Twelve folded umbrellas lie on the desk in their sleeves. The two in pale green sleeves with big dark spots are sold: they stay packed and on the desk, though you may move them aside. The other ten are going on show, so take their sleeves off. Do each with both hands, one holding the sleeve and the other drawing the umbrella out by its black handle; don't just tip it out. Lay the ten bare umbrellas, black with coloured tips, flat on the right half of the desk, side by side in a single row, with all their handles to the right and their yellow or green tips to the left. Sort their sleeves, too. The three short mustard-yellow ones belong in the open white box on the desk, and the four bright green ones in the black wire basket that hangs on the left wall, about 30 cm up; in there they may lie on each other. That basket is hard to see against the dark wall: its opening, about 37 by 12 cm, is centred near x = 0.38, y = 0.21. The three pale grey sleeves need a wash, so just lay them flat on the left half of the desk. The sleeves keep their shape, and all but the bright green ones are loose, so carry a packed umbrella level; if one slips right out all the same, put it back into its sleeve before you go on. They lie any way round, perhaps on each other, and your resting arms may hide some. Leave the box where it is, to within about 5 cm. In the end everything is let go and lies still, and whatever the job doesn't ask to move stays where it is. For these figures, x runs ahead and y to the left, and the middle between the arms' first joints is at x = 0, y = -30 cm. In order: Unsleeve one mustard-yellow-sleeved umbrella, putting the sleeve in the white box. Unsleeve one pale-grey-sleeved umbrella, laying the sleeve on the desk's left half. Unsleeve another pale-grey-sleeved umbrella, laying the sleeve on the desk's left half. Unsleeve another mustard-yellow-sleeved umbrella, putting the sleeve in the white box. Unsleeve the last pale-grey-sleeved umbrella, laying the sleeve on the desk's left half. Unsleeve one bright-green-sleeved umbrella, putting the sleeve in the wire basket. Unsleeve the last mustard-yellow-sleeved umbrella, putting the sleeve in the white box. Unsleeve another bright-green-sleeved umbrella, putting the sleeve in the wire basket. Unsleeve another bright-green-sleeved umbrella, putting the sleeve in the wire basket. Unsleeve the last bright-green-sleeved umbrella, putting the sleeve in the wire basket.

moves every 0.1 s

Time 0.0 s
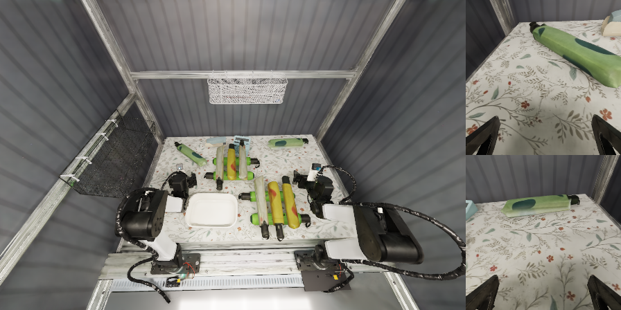C551 R593673365504533594600507493091 L425683368473541587596510525091

R494499498492500500500 L510495495498505499500
R489497495484499500500 L520490489496511498500
R486493494479500500493 L530484483494517498500
R485495492476500500493 L538480481493521498500
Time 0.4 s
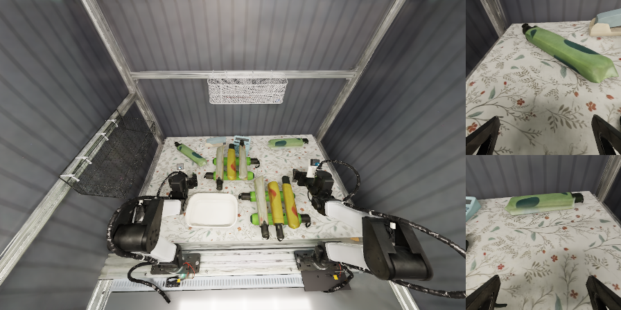C551 R590668366503541591600506495086 L429678366481543588598509517091

R490509489476501501500 L532489483492518499500
R492519484473502500500 L533496480489519499495
R491517482472502500500 L534498478487520500495
R491508486478502500500 L530496481490518500500
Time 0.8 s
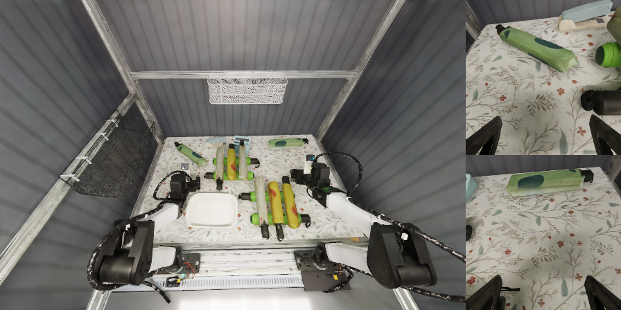C551 R586668364502560580600505494084 L439674360498550587600508498086

R491504487478502500492 L533489483491520500500
R491508485475502500492 L535485483491521500500
R492509486478502500500 L531484486493518501500
R490507485477502500500 L534481484493520501500
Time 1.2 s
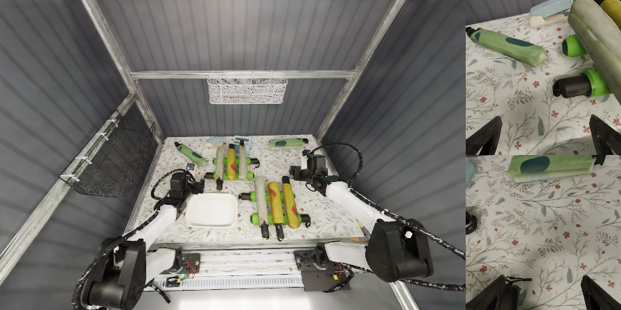C551 R582667363501573568600504494077 L448670355513556582598506480086

R490507482475502500500 L535483481492521501500
R491505485478502499500 L529485484493518501500
R491503484478502499493 L531482482493519502495
R490505480475502499493 L534481480492520502495
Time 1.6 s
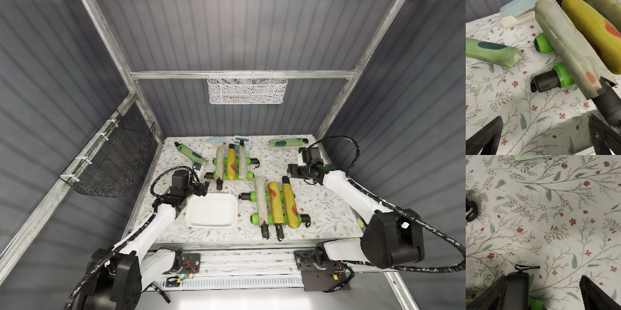C551 R578667362500584553600504493072 L457667350526563573593505462083

R492505483478502499500 L529483483494518502500
R491503482477502499495 L531480481494519502500
R490503478475501499500 L532480478493521503500
R490502481478501500500 L527481482494518502500
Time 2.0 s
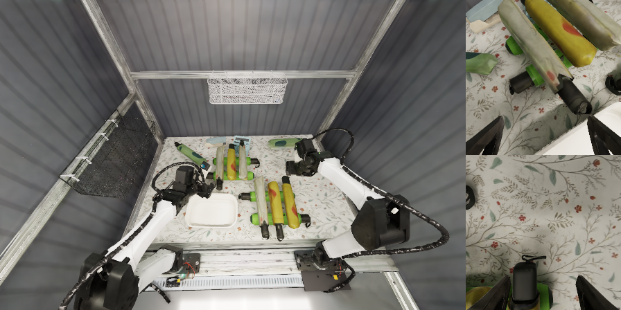C551 R575666361501593537600502492066 L467661345538568563584504446082

R489502480478501500500 L529480481495519502500
R490502477477501500500 L527486480494518503500
R489501480478501500500 L527487481494517504500
R492502481483501500500 L520489486495513503500
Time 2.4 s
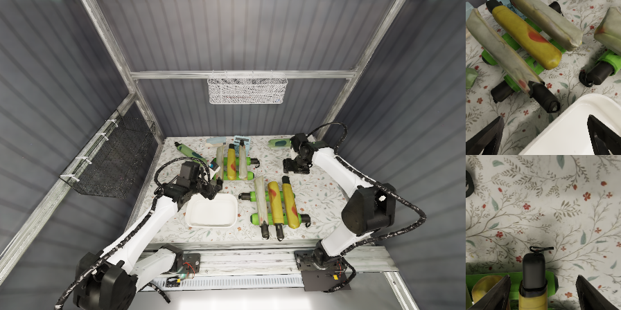C551 R573665360501597524600501492066 L474657341545571554575503434082

R494502480484501500493 L515491488496511502494
R495501481485501500493 L513492489496510502494
R494500485486501500500 L514491490497510502500
R494501485487501500500 L514489492498509501500
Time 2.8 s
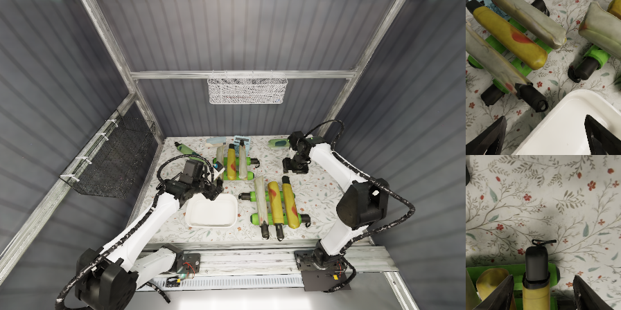C551 R571665358501599513600500491060 L479655338548575546568502426076

R494501484488501500500 L512490493498508501500
R495500485489500499500 L510491494498507500500
R495500486489500499500 L510491494499507500500
R495500487489500499500 L510490494499507500500
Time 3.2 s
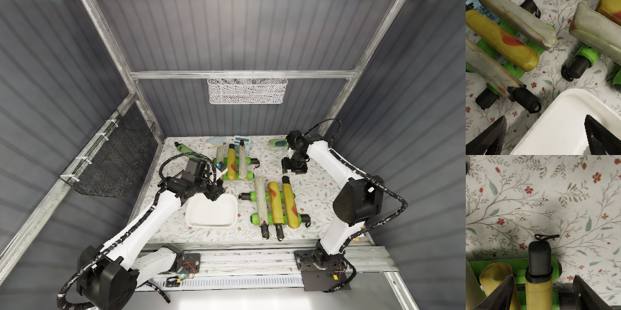C551 R570664357501600507600500492060 L481654336549576542564502423076

R496501487490501500500 L510490495499506500500
R497501487491501500500 L508491497500505500500
R498501488493501500500 L505493498500504499500
R498501489494501499500 L503494498
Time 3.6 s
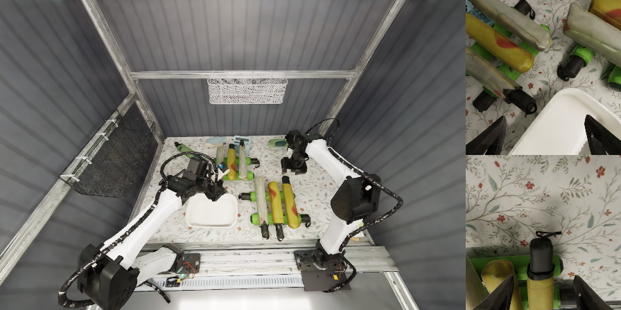C551 R569664356500600504600500491060 L482653335550577540561501421076

R499501490495500499500 L503494499
R499501491495500499500 L504494499
R499501492495500499500 L503494500
R499501495497500500500 L502496500
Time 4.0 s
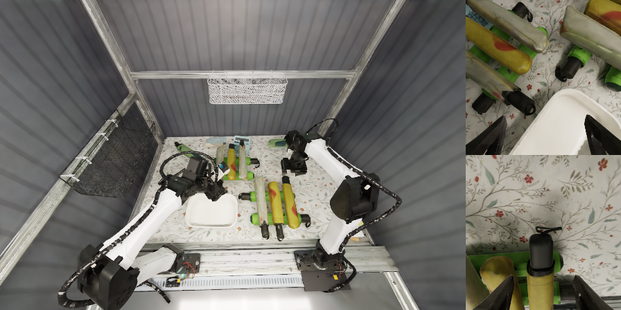C551 R569665355501600500600499491060 L483652335551576539560501420076

R500500497 L501498500
R500500498
hold
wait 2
R500508499
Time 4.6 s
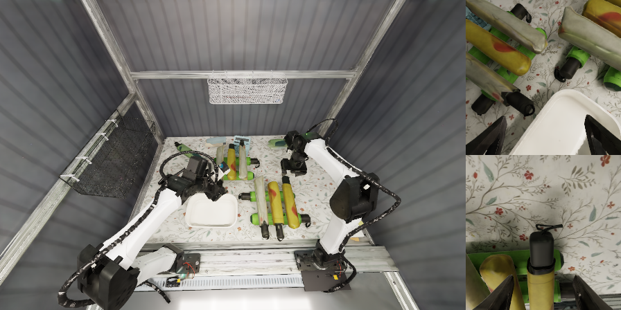C551 R569665354501600499600499491060 L483652335552576539559501419076

R500516498
R500530498
R498537501503500500500
R498526505505500501500
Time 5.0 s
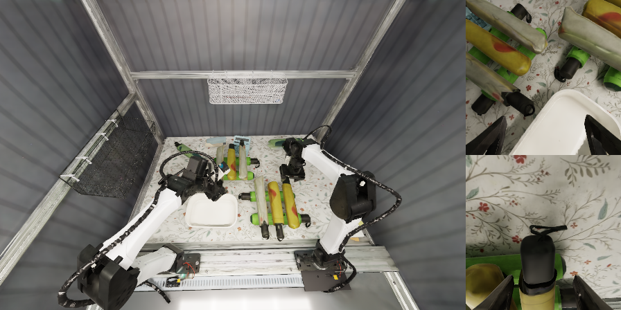C551 R569675350502600494600497491060 L483652335552576539559501419076

R497517509507500501500
R497512512507500501500
R498510508506500501500
R499508506504500501500
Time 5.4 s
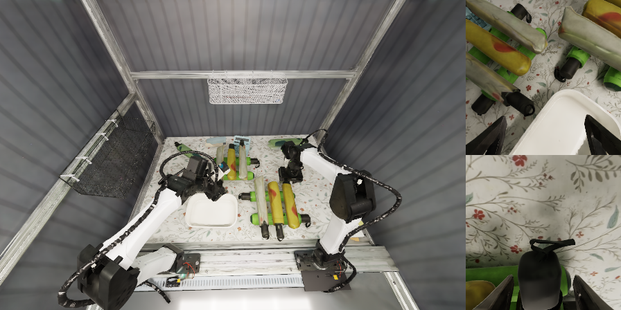C551 R569680352501600497600499491060 L483652335552576539559501419076

R499504505504500501484
R499501505503500500484
R499501503503500500492
hold
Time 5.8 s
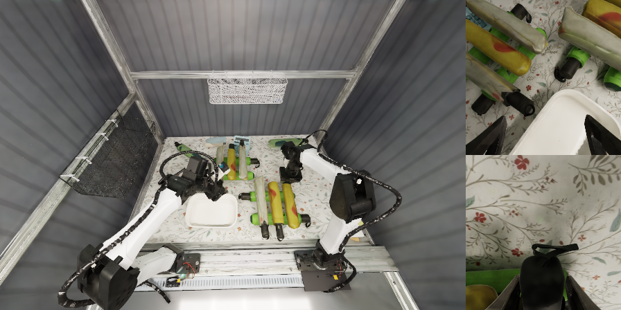C551 R568681353500600499600499491044 L483652335552576539559501419076

hold
hold
R501499501502500500460
R501498501501500500460
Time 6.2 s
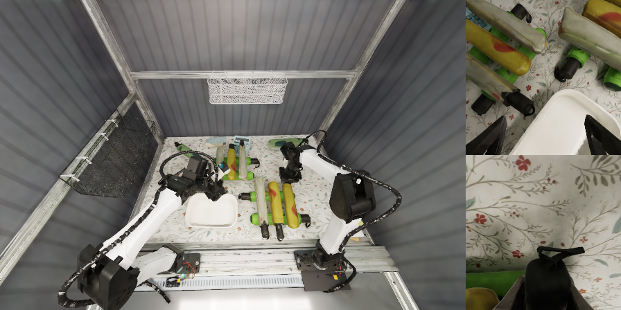C551 R568681353500600499600500491036 L483652335552576539559501419076

R502497501501500500465
R501498501501500499465
R501497501501500499465
R502488501 L501499500
R502479501 L503498499500501501500
R501465501500501500490 L503498499
R500451499 L503499498499501501500
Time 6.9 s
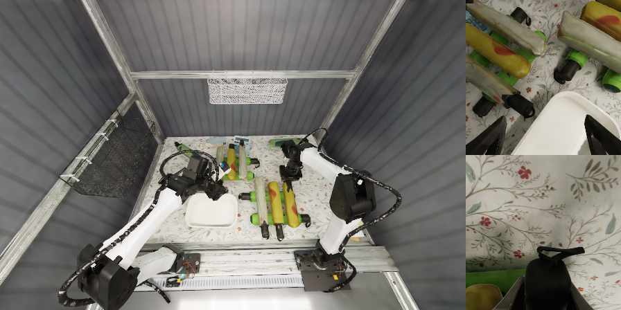C551 R568677355501600502600499491036 L484651335553576539558501419076

R500446495 L501501497498501502500
R495451486496509502490 L502502496498502502500
R490457480494516504490 L503501495498503502500
R484469477494523505490 L505500494498504502500
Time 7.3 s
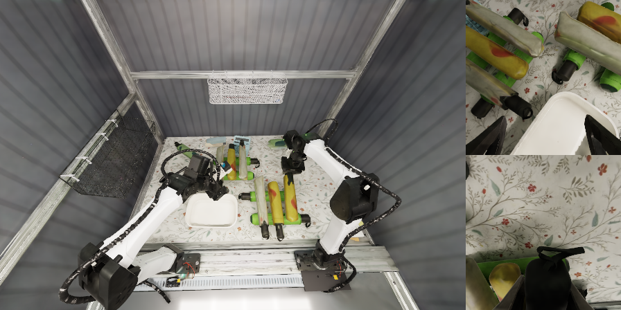C551 R567664356500600505598501483036 L486650335553576537557501418076

R481478478495526506490 L506499494498505503500
R479485479496528508490 L507498493498506503500
R478488482498529509490 L508498492498506503500
R478492484499530509490 L508499490497507503500
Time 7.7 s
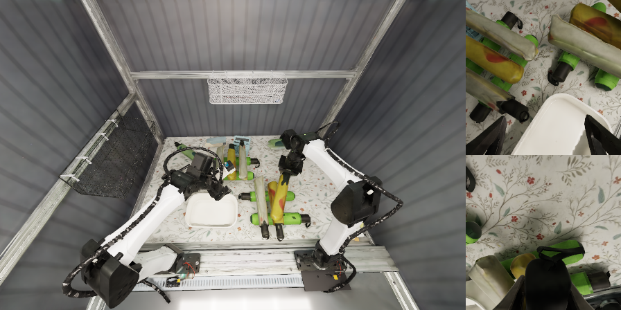C551 R562660353498600505591504459036 L488648334553578534553501415076

R477495486500530509490 L508499490497507503500
R475495489501530510490 L508500490497507503500
R474495491502531510490 L508499489497507503500
R474494493503531510490 L508499489496508503500
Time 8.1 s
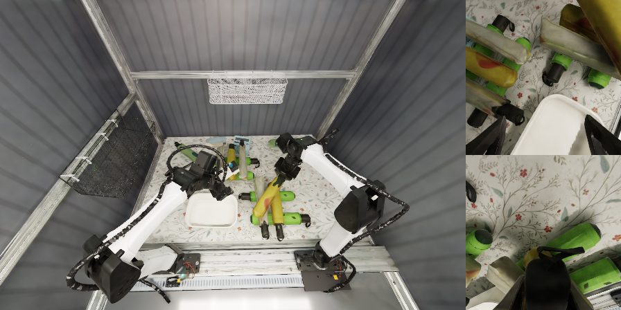C551 R556661349496600508576509436036 L492647332553579530547501412076

R474494494504531510490 L508499489496508503500
R476494495505529509490 L508499490497508503500
R479493497505527508490 L507501489497507503500
R482493500505523507490 L506501489497506503500
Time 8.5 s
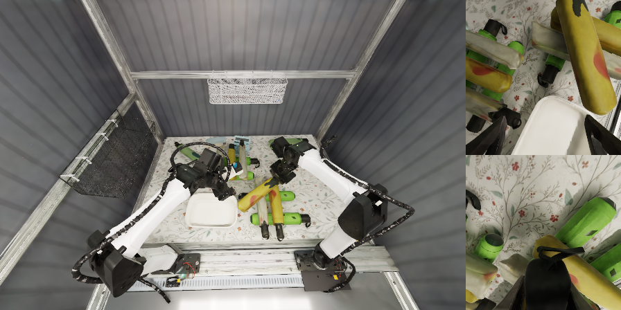C551 R550661346494599513557514419036 L494645330553581526542501409076

R487492502504517506490 L503502492497504502500
R488493503504515506490 L502502493497504502500
R488493502504514506490 L502502493497504502500
R486493500505514506490 L504502493497504502500
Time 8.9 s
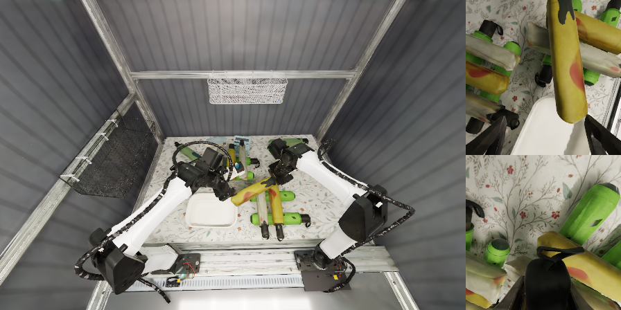C551 R548662346496599516544516412036 L495644329553582523539501408076

R485492500505514506490 L504501492497505501500
R486491502505511506490 L503502493498504501500
R489490504504508505490 L501502494498503501500
R493491505504505505490 L501503494498503501500
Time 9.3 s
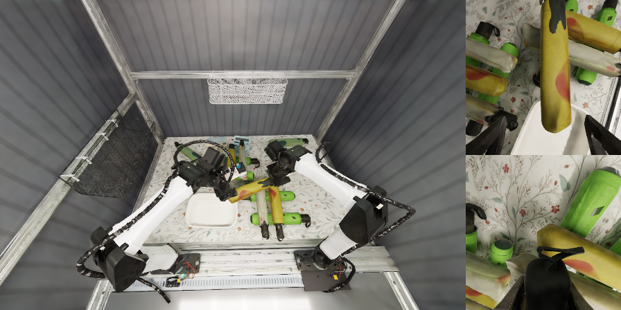C551 R546662345496598518536518409036 L496644329553582522537501407076

R494491504503503504490 L500503495498502501500
R493491504503502505490 L500503496
R493491504503501505490 L500503496
R493491504503500504490 L500503496
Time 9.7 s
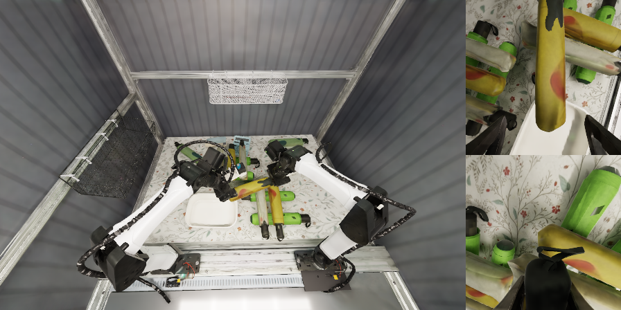C551 R546661345496598519534520408036 L496644328552583521537500407076

R494492503503500503490 L501501497
R495494503502500503490
R496496503
R497497502
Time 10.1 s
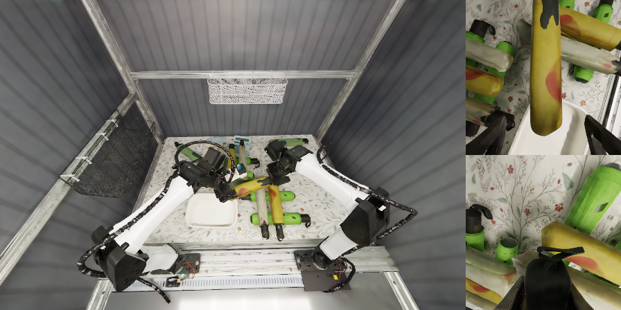C551 R545660345494598521533522408036 L496645327553583519536499407076

R498497502
R499498501
hold
hold
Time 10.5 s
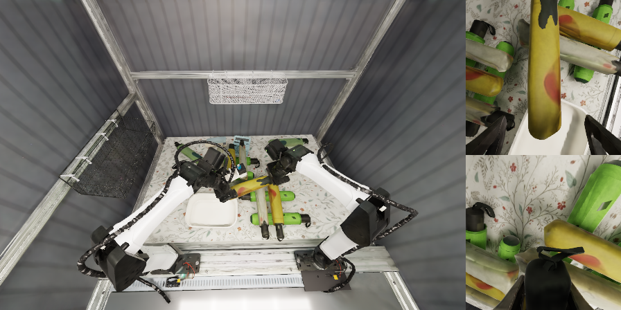C551 R544660346493597522533523408036 L497645327553583519536499407076

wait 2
L504507502
L509515504500501500500
L517526507
L522537510
L519535509500500501500
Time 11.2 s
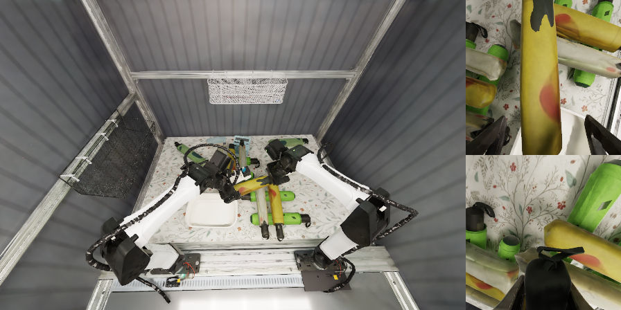C551 R544660346493597522533523408036 L502652328553583516532498405076

L515528510
L512520511502497499500
L508516510502497499500
L505516507501497500500
